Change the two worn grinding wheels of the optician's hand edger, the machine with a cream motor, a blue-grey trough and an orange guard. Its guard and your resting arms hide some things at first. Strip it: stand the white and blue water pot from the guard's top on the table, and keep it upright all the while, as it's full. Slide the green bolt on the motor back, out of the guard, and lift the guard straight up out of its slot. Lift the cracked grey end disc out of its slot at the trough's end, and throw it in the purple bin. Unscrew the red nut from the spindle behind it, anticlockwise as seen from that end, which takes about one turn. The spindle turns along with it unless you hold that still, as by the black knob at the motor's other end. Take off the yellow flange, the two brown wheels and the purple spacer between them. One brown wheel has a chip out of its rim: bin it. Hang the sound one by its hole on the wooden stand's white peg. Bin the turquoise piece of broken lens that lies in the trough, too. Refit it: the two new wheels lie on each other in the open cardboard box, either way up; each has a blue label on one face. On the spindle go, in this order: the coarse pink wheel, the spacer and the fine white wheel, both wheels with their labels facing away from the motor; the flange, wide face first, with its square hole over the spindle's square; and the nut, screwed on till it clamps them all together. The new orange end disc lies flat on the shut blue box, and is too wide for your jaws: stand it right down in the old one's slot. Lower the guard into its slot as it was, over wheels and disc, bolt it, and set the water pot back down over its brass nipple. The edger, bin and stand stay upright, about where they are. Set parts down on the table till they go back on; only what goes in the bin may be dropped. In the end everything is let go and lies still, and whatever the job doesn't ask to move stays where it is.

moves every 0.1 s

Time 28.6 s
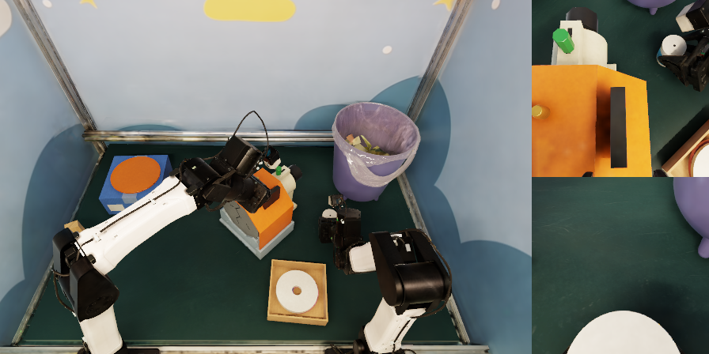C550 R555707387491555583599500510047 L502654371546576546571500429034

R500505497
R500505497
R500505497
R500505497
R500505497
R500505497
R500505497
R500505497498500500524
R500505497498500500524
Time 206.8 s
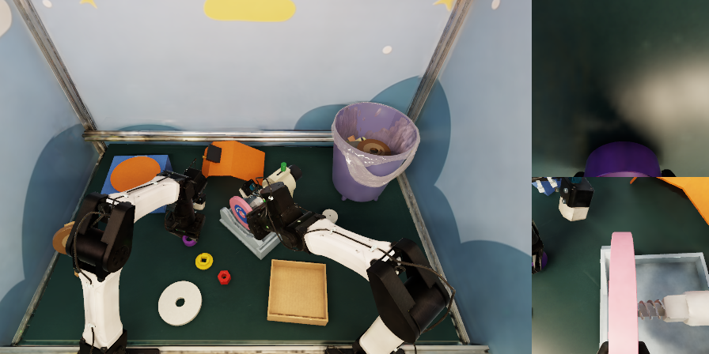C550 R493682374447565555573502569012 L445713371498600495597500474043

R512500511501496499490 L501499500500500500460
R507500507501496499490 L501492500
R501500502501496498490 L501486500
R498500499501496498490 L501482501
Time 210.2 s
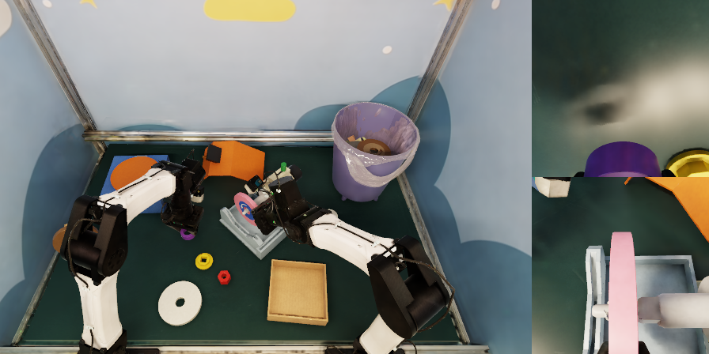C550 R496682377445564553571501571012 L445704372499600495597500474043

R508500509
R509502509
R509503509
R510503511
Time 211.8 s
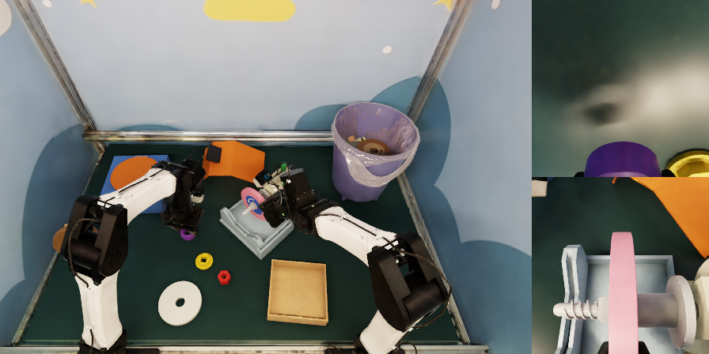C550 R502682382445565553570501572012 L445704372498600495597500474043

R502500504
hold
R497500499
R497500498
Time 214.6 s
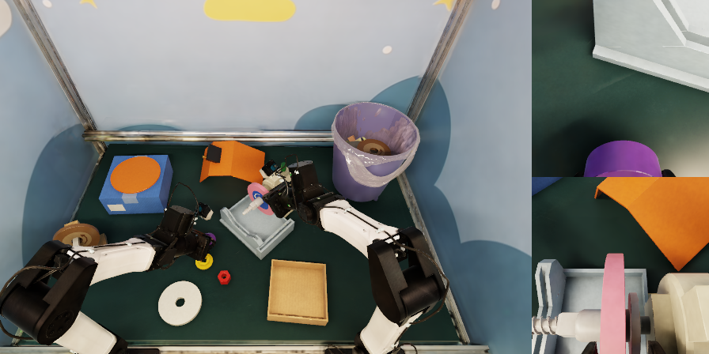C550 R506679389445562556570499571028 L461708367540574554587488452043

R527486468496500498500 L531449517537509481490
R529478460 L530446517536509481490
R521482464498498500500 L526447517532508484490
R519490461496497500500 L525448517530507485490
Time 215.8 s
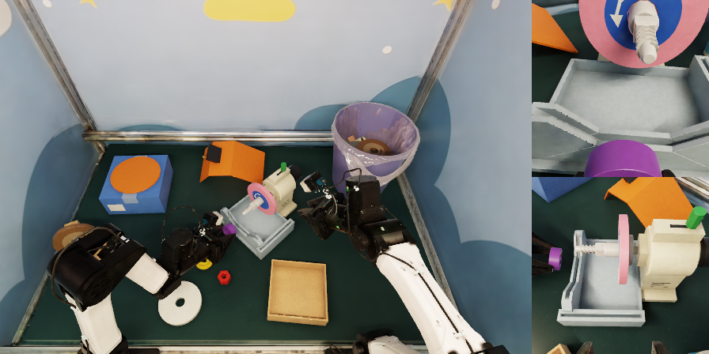C550 R529657362442556560570495572033 L477700371565528571575493434043

R513505459493495500500 L524450512526506487490
R509508463492494501505 L518449510522504489490
R507508467493495501505 L512455507518503491490
R507506468493495501500 L509462504515503493490
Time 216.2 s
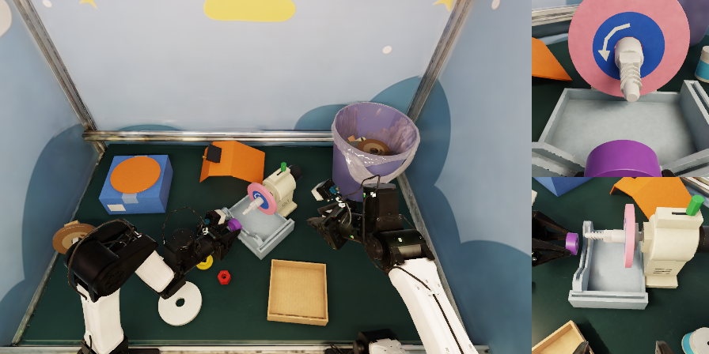C550 R534655354441556558568496573037 L481696373568517571573496431043

R505504470494495501500 L508466504513502494490
R503504473495496501500 L508468504512502494490
R501502477495496501500 L507470504512502494490
R500500479496496502500 L506472503511502495490
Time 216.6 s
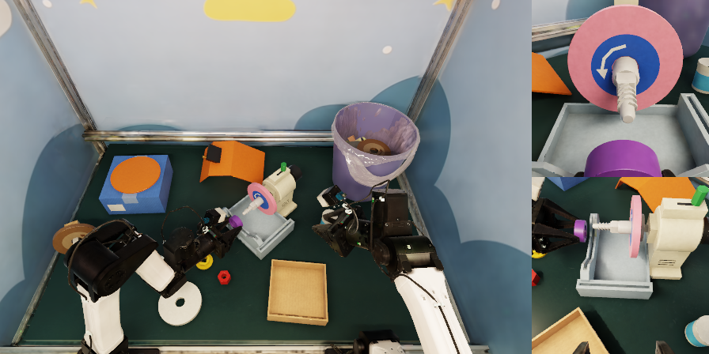C550 R536655350440557556567497574037 L482693373569513571572497431043

R501499480496497502500 L504479502508501496490
R501499480497497502500 L502488500505501498490
R501498480498497502500 L501493500
R499499483498497502500 L501497500
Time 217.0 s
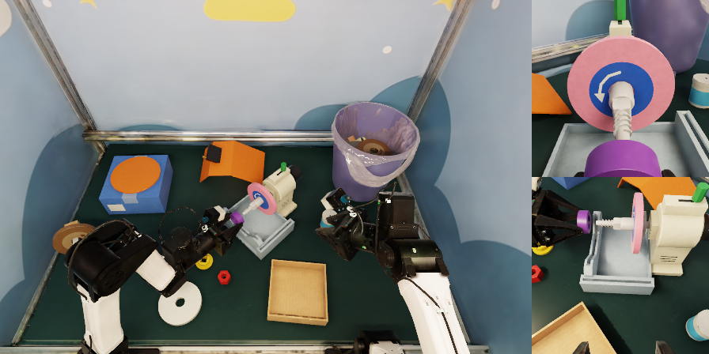C550 R537654348440557556567498574037 L483688374570506571571500430043

R497500486497497501500
R496501488497497501500
R496501489497497502500
R496502489496498502500
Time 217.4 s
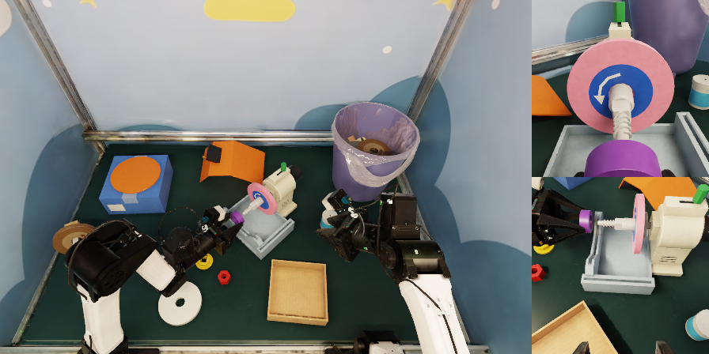C550 R538654347439557555566497575037 L483687374570505571571500429043

R496502489496498502500
R497502491497498501500
R498500493
R498499496
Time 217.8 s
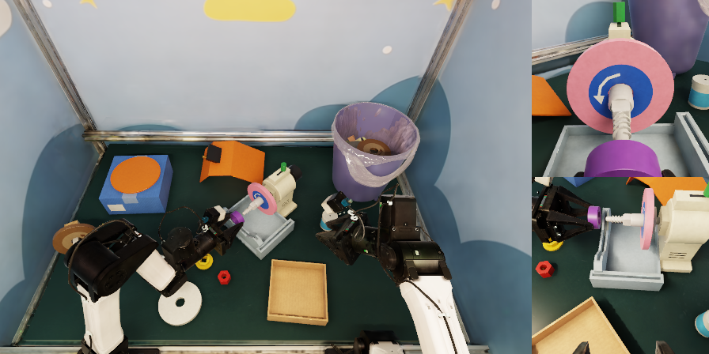C550 R537654345438558553565501576037 L483687374570505571571500429043

hold
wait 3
L502501503
L505502506
L508502509
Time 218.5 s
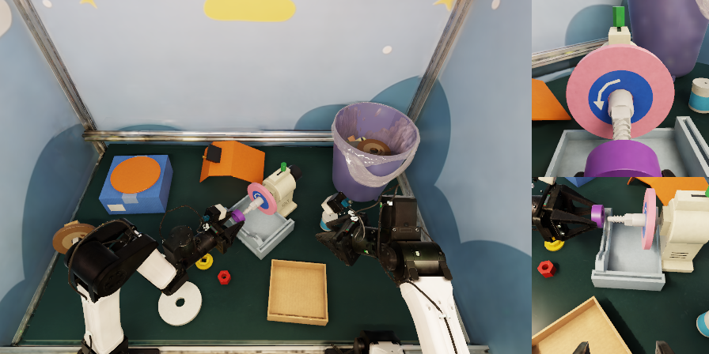C550 R537654344438558553565501576037 L484686375571504571571500429043

L509505510
L509510510497499501490
L509513509496499502490
L511513511496499502490
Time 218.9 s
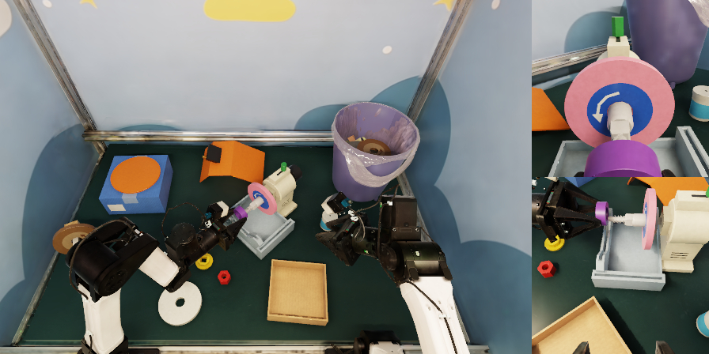C550 R537654344438558553565501576037 L485684376571502570570501429043

L512513513496499502490
L513512513496499502490
L513512513496500502490
L512511511496500502490
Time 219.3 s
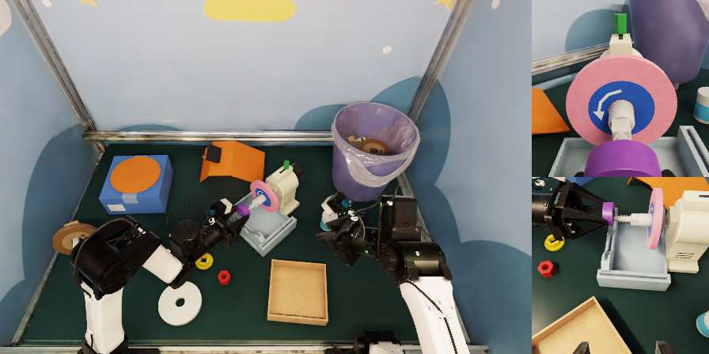C550 R537654344438558553565501576037 L488685379570503571571500430043

L511511509497500501490
L507509505
L501508502
L502508501
L502508501
L502508501
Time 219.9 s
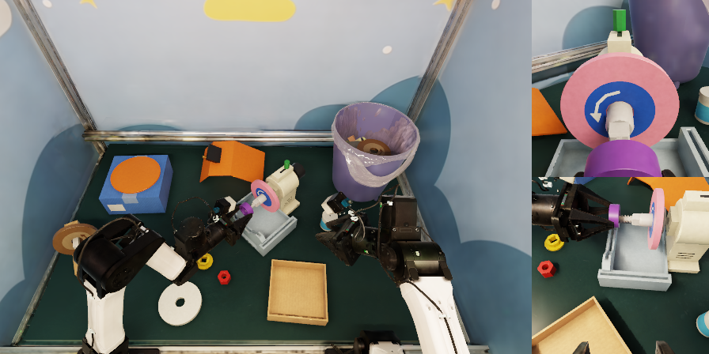C550 R537654344438558553565501576037 L490686380570504571571500430043

L502508501
L502508501
L502508501
L502508501
L502508501
L502508501
L502508501
L498509502
L494509502
L495509502
L495509502
L496509501
L496509501
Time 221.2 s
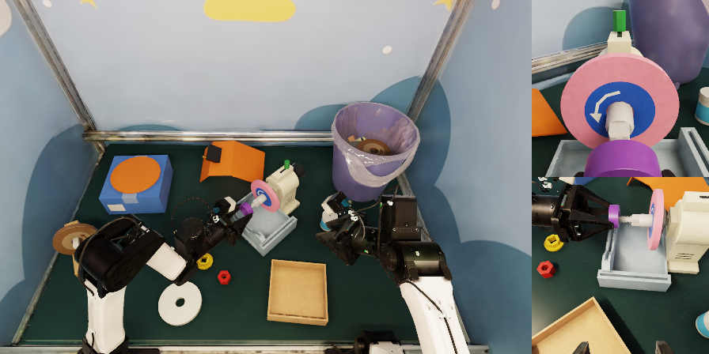C550 R537654344438558553565500576037 L490686380570504571571500430043

L499510502
L502510504498501501490
L504510506
L506510508
L508510510497501501490
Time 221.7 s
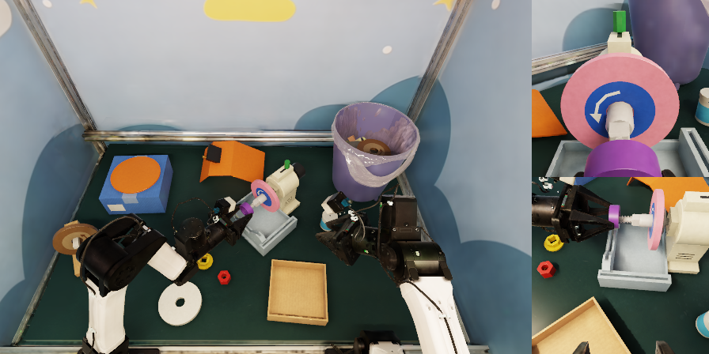C550 R537654344438558553565500576037 L490686381570503571571501429043

L509509512497500501490
L508507512
L505508506497500502490
L504507505
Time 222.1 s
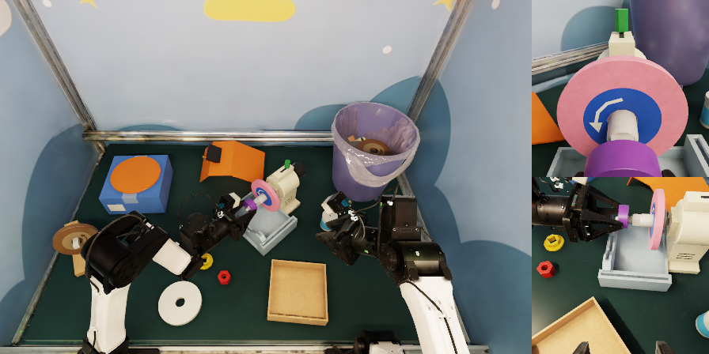C550 R537654344438558553565500576037 L493686384571504571571500429043

L505507506
L505507506
L505507506
L503507504
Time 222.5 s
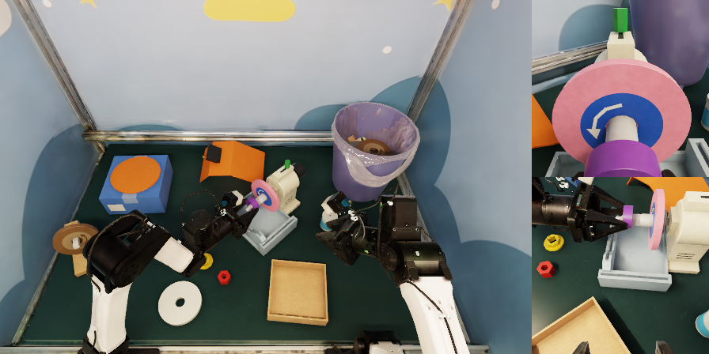C550 R537654344438558553565500576037 L494686386571505570571500429043

L502507503
L502507503
L502507503
L502507503
L502507503
L502507503
L502507503
L501505502
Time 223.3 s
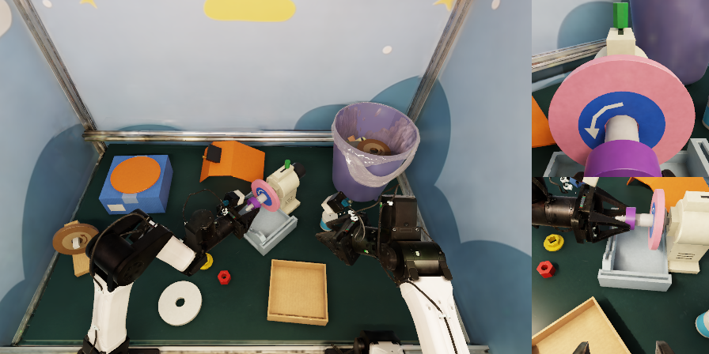C550 R537654344438558553565500576037 L495687386571506570570500429043

L499503499
L498503499
L498502499
L498502499
L498502499
L498502499
L498502499
L498502499
L498502499
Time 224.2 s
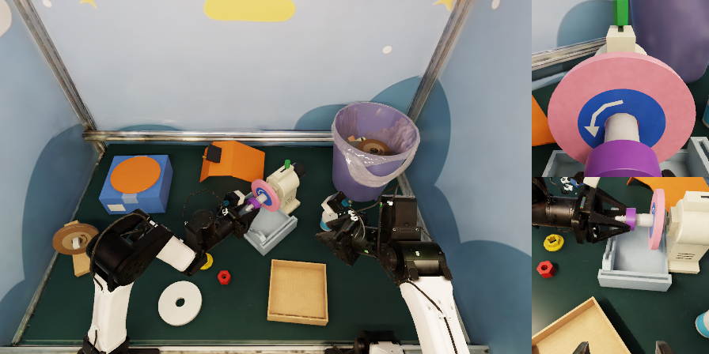C550 R537654344438558553565500576037 L495688386571506570570500429043

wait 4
L502499502
L503499504
L505499505
L507498507
L508498509
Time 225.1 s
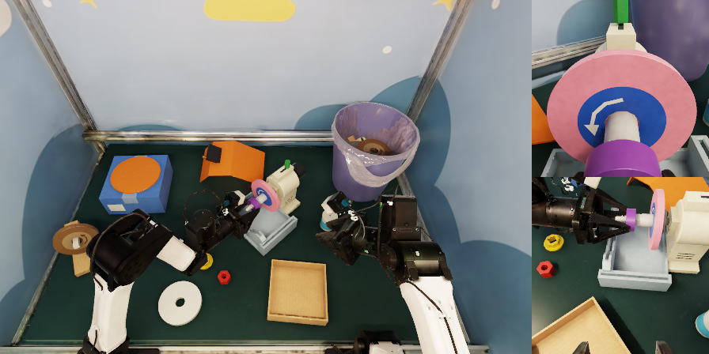C550 R537654344438558553565500576037 L495688387571507570570500429043

L509498510
L509499510
L509499510
L508499507
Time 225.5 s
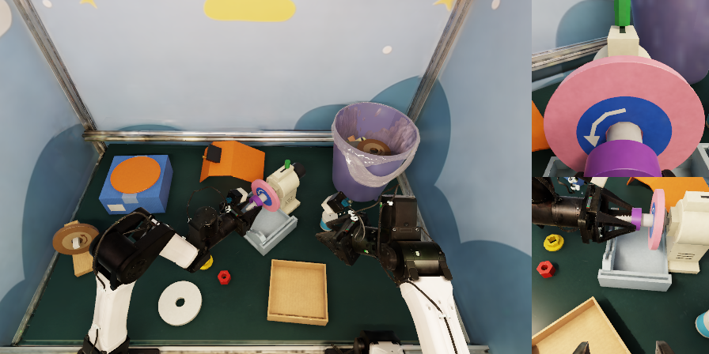C550 R537654344438558553565500576037 L497688389571506570570500429043

L506499505
L504500504
L504500504
L504500504
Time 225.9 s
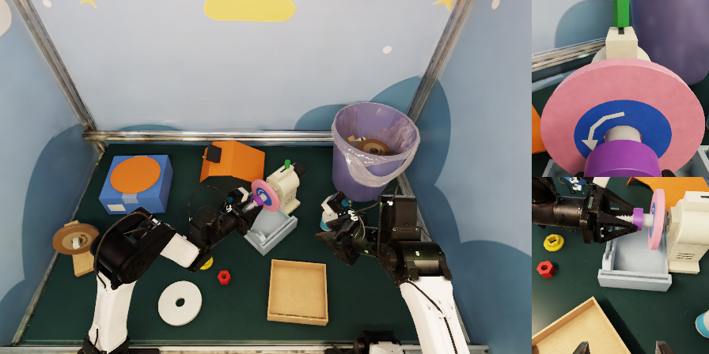C550 R537654344438558553565500576037 L497688389571506570570500429043

L503500504
L501500503
hold
hold
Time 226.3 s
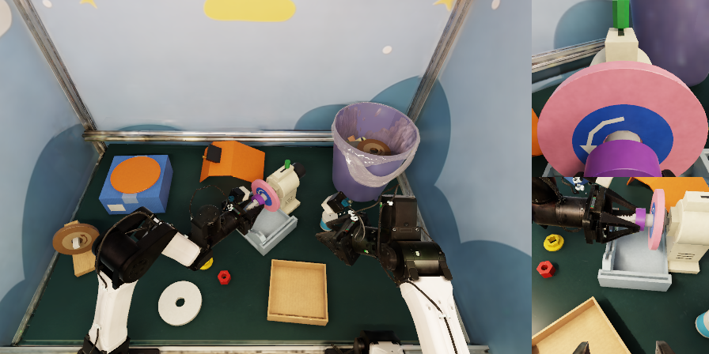C550 R537654344438558553565500576037 L498688390571506570570500429043

hold
L502500503
L504500505
L506500506
L506500507
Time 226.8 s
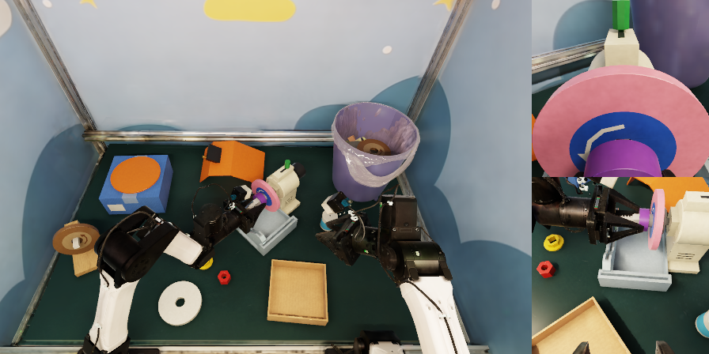C550 R537654344438558553565500576037 L500688391571506570570500429043

L506500507
L506500507
L503501504
L501500502
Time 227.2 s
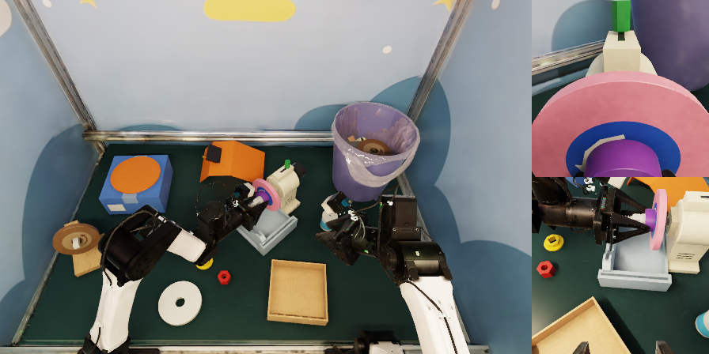C550 R537654344438558553565500576037 L501688393571506570570500429043

hold
hold
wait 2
L500501500500500500517
L500501500500500500517
